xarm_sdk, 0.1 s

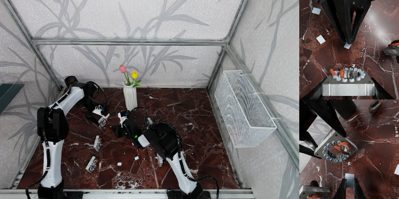R 370 103 37, 44 83 -35, 53 -55 -64, 14. L 407 176 75, -21 -37 -90, -88 48 1, 67. Camera -102 -110 867, 64 -1 -76, 0 -100 1
right.set_servo_cartesian([369.9, 103.4, 37.4, -118.4, -43.1, -7.8])
right.set_gripper_position(126)
left.set_servo_cartesian([407.4, 176.1, 74.5, 179.3, -25.2, -118.3])
left.set_gripper_position(606)

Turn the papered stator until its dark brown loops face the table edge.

right.set_servo_cartesian([378.3, 118.7, 64.3, -110.8, -45.8, -12.7])
right.set_gripper_position(116)
left.set_servo_cartesian([407.1, 175.1, 78.5, 179.9, -25.6, -118.5])
left.set_gripper_position(241)
